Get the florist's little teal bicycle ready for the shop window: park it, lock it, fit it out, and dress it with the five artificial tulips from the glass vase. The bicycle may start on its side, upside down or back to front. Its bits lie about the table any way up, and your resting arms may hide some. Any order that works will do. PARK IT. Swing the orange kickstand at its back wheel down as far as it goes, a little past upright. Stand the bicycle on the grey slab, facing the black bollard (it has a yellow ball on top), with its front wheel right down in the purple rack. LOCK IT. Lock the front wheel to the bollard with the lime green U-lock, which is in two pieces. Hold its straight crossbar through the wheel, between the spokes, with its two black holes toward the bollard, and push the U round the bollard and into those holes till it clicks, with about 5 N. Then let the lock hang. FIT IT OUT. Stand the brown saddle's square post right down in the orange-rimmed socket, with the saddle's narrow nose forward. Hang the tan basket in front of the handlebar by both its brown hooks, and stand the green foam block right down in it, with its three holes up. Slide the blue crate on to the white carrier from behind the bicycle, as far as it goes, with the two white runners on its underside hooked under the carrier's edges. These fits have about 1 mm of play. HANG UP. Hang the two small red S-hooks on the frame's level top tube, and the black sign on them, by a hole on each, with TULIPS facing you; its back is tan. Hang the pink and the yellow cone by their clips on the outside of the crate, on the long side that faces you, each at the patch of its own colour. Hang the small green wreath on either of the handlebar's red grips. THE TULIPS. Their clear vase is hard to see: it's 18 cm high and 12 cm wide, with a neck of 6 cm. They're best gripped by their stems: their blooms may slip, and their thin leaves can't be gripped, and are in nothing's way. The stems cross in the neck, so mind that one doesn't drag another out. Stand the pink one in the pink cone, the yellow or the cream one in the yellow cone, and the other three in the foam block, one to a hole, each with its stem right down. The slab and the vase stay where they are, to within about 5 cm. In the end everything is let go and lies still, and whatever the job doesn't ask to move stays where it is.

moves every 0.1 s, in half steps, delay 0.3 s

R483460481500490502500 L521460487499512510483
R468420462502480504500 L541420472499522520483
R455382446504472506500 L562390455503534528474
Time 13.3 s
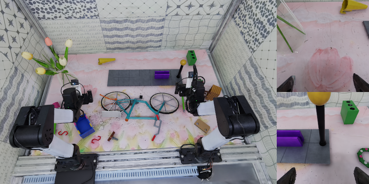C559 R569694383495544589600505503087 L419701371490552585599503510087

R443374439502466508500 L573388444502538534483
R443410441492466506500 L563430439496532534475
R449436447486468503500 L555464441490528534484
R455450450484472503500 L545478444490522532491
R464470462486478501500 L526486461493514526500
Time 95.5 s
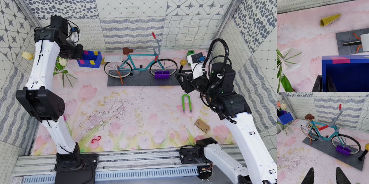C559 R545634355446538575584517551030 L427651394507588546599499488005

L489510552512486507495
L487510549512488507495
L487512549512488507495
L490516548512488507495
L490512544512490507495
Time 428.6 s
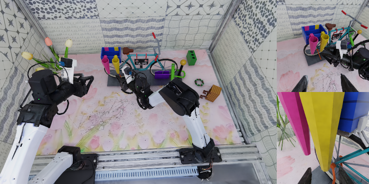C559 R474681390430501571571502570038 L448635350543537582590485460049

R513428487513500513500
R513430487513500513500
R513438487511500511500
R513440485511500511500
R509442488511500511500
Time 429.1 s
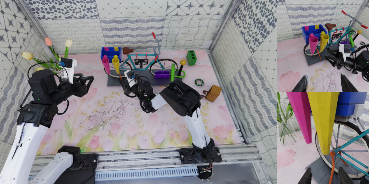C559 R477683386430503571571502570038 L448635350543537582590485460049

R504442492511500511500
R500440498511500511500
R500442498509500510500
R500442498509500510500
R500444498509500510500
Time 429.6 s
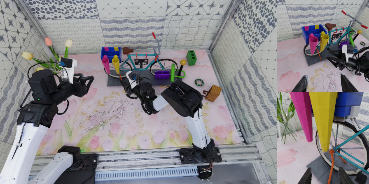C559 R479683384430502571571502570038 L448635350543537582590485460049

R500450498510500508500
R500470500506500506500
R500492500
hold
R500506500
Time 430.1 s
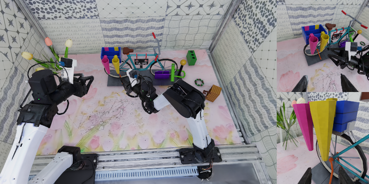C559 R479676384430496571571502570038 L448635350543537582590485460049

R500506500
R500506502
R500504500
R500504500
R498506500
R500504500
R500504502
R500504502
R526512491493500486513
R555518481483498473513
R553516481485498473506
R561508483486496469512
R561520479482494465512
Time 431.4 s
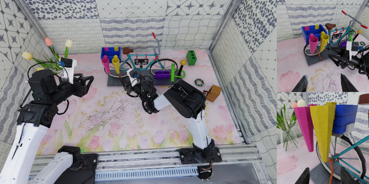C559 R481677383430499572571503570047 L448635350543537582590485460049

R551538475480492465507
R559538477478492463512
R563544475474492461511
R555544475476492465506
R563542475474492463500
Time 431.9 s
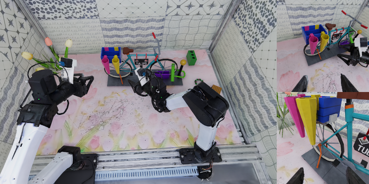C559 R494675381432516572573498569065 L448635350543537582590485460049

R568546471472490459500
R559546473474490465500
R567540473474490463500
R570542472472490463500
R559532475476490467500
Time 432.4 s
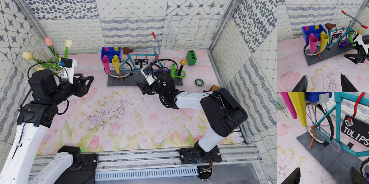C559 R508678379437537569572493569073 L448635350543537582590485460049

R563520481476490469500
R567516481476488467500
R559514481477488471500
R567514477476490469500
R571516474472488469500
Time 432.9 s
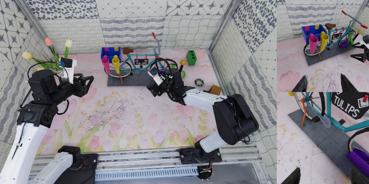C559 R522683377447558561570489571073 L448635350543537582590485460049

R563512477473488473500
R571510478473488471500
R573514474472488469500
R565518473471488473500
R573522476469490470500
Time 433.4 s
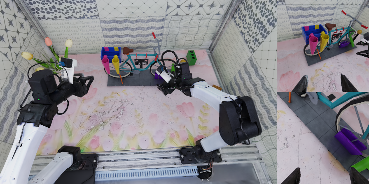C559 R536685377459574553567486573073 L448635350543537582590485460049

R579528474466490468500
R575528474465490470500
R581524474465490470500
R584520472464490468500
R580518472465490470500
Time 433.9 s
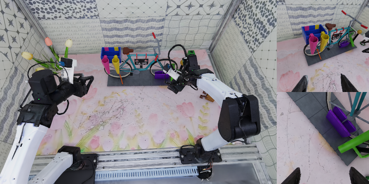C559 R551684377471586543564484575073 L448635350543537582590485460049

R582516470463490470500
R586516464461490472500
R584514466463490474500
R586512464461490474500
R586508462459488474500
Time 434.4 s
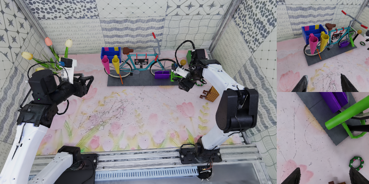C559 R567685378487595530560484578073 L448635350543537582590485460049

R584506462461490474500
R586504460459490474500
R586500456459490474500
R584500456459490478500
R560502459465490484500
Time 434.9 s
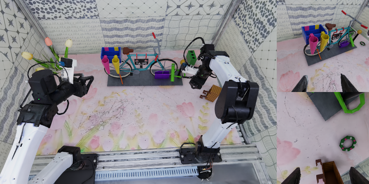C559 R584685378503599516557485581073 L448635350543537582590485460049

R550502457467490488500
R540502460468490490500
R538500464470490490500
R536500466472492493500
R528502465472494495500
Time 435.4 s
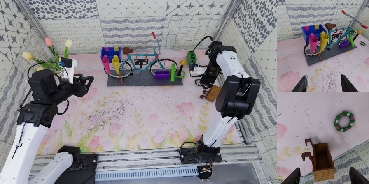C559 R598683376516599504554487583073 L448635350543537582590485460049

R522504467474494497500
R518504469476494499500
R516504469476494499500
R516504471478494499500
R516504471478494499500
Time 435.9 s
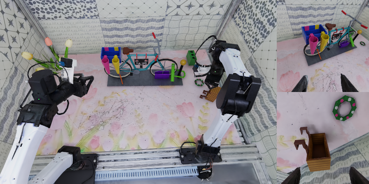C559 R605682375522598499552489585073 L448635350543537582590485460049

R509506472478496501500
R505508472480496501500
R499508474482496503500
R497508474482496503500
R497510474482496505500
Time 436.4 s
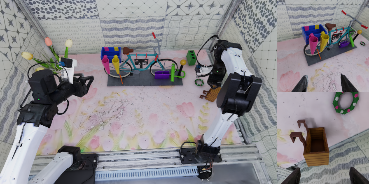C559 R608681374525597496551490586073 L448635350543537582590485460049

R497510474482496505500
R497508476484498503500
R497504482490498503500
R497500490494500502500
R498498496
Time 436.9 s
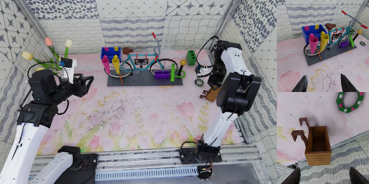C559 R608682373525597492550494586073 L448635350543537582590485460049

hold
hold
hold
hold
R504516496
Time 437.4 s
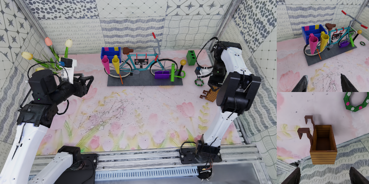C559 R608682371524596488549498587073 L448635350543537582590485460049

R508530492
R513542489500500502500
R512544491
R512536499
R508530504506498500500
R506528504506498500500
R506526504506498500500
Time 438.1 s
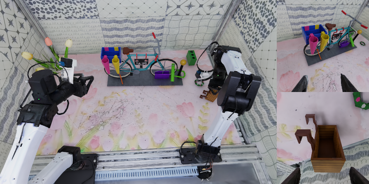C559 R610688368523596485550501586073 L448635350543537582590485460049

R504522502
R504520502
R504520502
R504520500
R502520498
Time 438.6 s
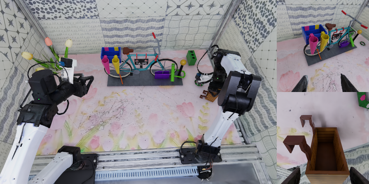C559 R611692368523596487550500586073 L448635350543537582590485460049

R502518498
R500514500
R500510500
R500508500
R498508498
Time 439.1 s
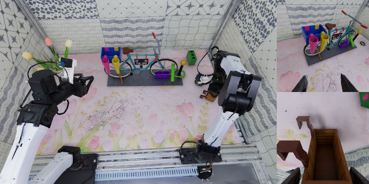C559 R612695368524596487550499587073 L448635350543537582590485460049

R498508498
R498506498
hold
hold
hold
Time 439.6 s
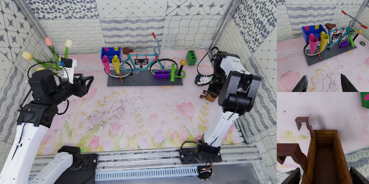C559 R612696368524596487550499587073 L448635350543537582590485460049

hold
R500498500500500500460
R500498500500500500460
R500498500500500500460
R500498498500500500460
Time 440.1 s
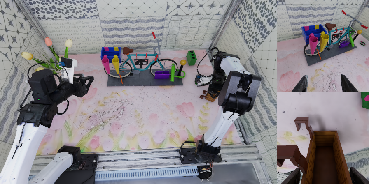C559 R612696368524596488550499587064 L448635350543537582590485460049

R500498498500500500460
R500498498500500500460
hold
hold
hold
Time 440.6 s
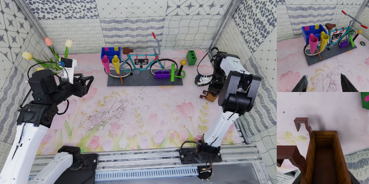C559 R612696368523596488550499587050 L448635350543537582590485460049

hold
R500480500
R500462498
R500446498
R500430502
R500442504
R500458502
R498476498
R500482500
R500482504
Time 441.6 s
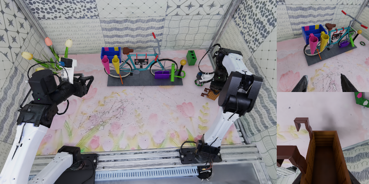C559 R612690368523596487550499587050 L448635350543537582590485460049

R500482506
R502484506
R502488504
R500492502
R500496500
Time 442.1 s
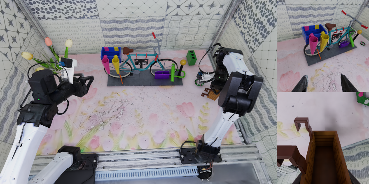C559 R612688368523596487550500587050 L448635350543537582590485460049

hold
hold
hold
R476500499514504507490
R454498496527508513490
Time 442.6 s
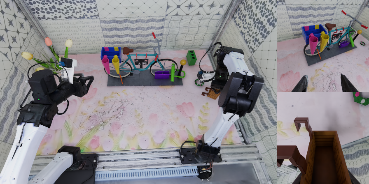C559 R612687368523596488550499587050 L448635350543537582590485460049

R428500494539510522490
R418504500545512526490
R405514513546510532490
R399520519546510536490
R397522523544508538490
R395520523542508540490
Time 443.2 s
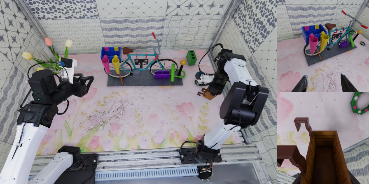C559 R603685363515599504553489584050 L448635350543537582590485460049

R420514528534506532490
R421514526532504534490
R415514524532502536490
R423516518528502531490
R417512518528500533490
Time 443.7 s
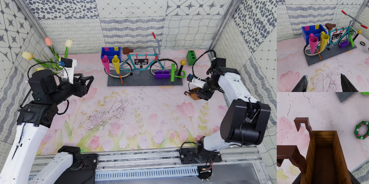C559 R586687361496597524559483579050 L448635350543537582590485460049

R413510522530500538490
R421510518526498533490
R415510516526496537490
R409506517528494541490
R421506516524494537490
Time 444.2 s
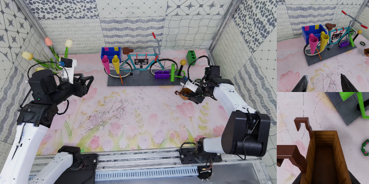C559 R573690360480591537561482577050 L448635350543537582590485460049

R415504514526492539490
R409500515528490543490
R421498514524490537490
R417496510524488541490
R413492512526486545490
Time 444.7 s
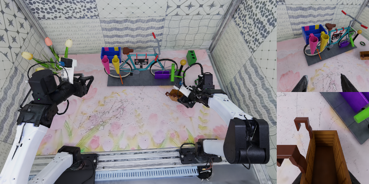C559 R560694358462581545562486577050 L448635350543537582590485460049

R402500499525478551490
R398500495523474553490
R406496493523472555490
R410488489523470555490
R421482486523466555490
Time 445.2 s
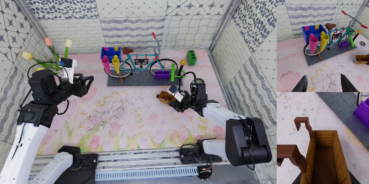C559 R545698356442566547558493581050 L448635350543537582590485460049

R425476480523462553490
R437476475524462549490
R446478467524460545490
R461488474522470535490
R475492481519478525490
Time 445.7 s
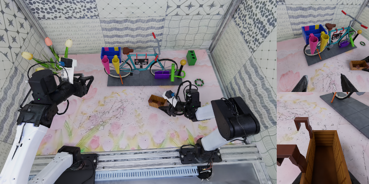C559 R533703352420546538545504589050 L448635350543537582590485460049

R483494485517486517490
R489496487515490511490
R491504488510492508490
R493510486506492506490
R493512486506494506490
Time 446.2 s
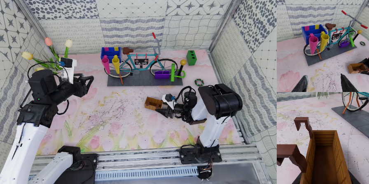C559 R528705351410531531534504594050 L448635350543537582590485460049

R493512486506494506490
R493506488506494506490
R495500488506494504490
R495500488502496504490
R495500488502496504490
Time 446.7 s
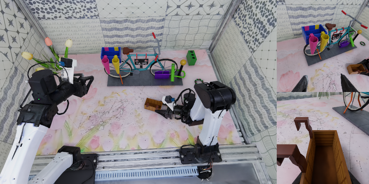C559 R528707351409529530532503595050 L448635350543537582590485460049

R495500488502496504490
R495500488502496504490
R495498488
R495498488
R497498490
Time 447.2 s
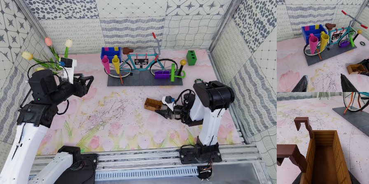C559 R527708351409528530532502595050 L448635350543537582590485460049

R498498496
hold
hold
hold
R500500500500500500527
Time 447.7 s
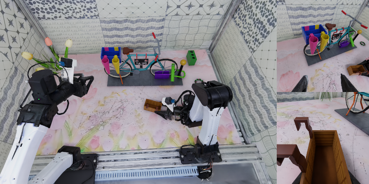C559 R527707349408527529531502595050 L448635350543537582590485460049

R500500500500500500527
R500502500500500500524
hold
hold
hold
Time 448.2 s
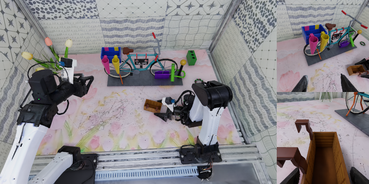C559 R527707349408526529530501595076 L448635350543537582590485460049

R508502498
R516498497
R524496493
R528494491
R536486492
R537484490
R529488489
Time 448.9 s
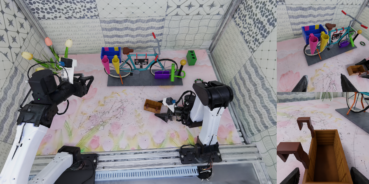C559 R528707348408526528530503595076 L448635350543537582590485460049

R525494485
R523498483
R525496485
R521494487
R519494487
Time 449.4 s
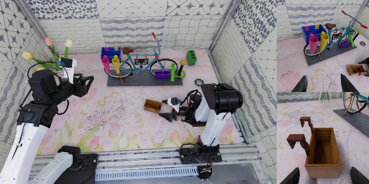C559 R534705347408526529531502595076 L448635350543537582590485460049

R519494487
R521492489
R514494493
R508494494
R504494498
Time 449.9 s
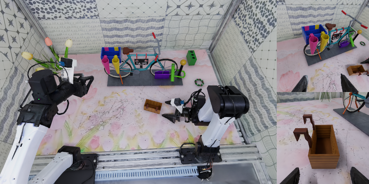C559 R538705346408526529531502595076 L448635350543537582590485460049

R504492502
R504490504
R504490506
R504490506
R502496504
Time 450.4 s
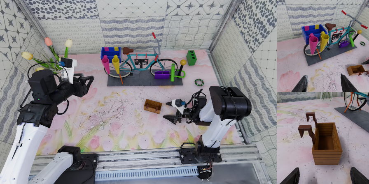C559 R539705344408527528530504595076 L448635350543537582590485460049

hold
hold
hold
R521502521494508494500
R542506544491518488500
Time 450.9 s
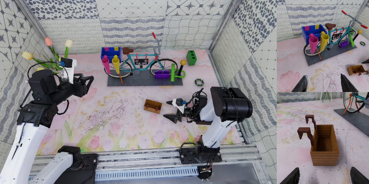C559 R539704345408526528530502595076 L448635350543537582590485460049

R553506555487522483500
R557512557483526481494
R557518553477528481494
R555518551477528483500
R557510557477530483500
R559504561479532483500
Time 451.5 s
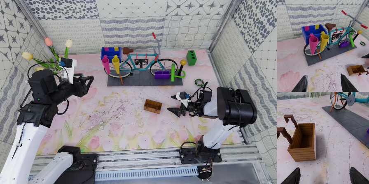C559 R547702355413532537540502592072 L448635350543537582590485460049

R561500563479532483500
R561498567479534485500
R563496569479536485500
R561496567479536487500
R561494569479536487500
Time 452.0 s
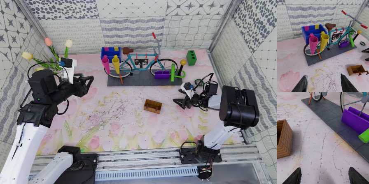C559 R558701367423543548555505583070 L448635350543537582590485460049

R560494573479538489500
R560496573481538489500
R560500573478540491500
R560506573478542491500
R560506575478542491500
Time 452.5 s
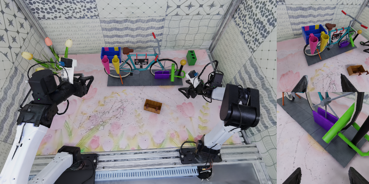C559 R568696382436551558570505572070 L448635350543537582590485460049

R558504579480542491500
R554504581480542493500
R552504579482542493500
R548506579482542493500
R542506580484542493500
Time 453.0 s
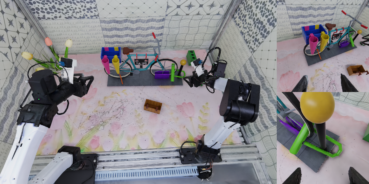C559 R578691397453558566583506555070 L448635350543537582590485460049

R540508580484540493500
R538510584486542493500
R538512582486542493500
R534516578486542493500
R525518553488534493500
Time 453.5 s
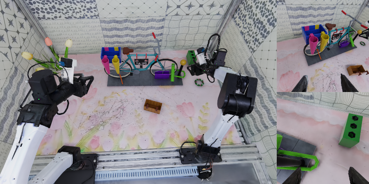C559 R586688412469564570593506536070 L448635350543537582590485460049

R522520545490530495500
R518522539492526496500
R518520545494524496500
R514520541496522496500
R510518535496520496500
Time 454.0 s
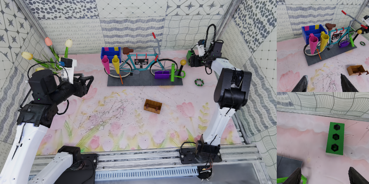C559 R590687424483568571598504519070 L448635350543537582590485460049

R508516530496518496500
R508516530498516496500
R509516528498516496500
R509516528498516496500
R507516526498514496500
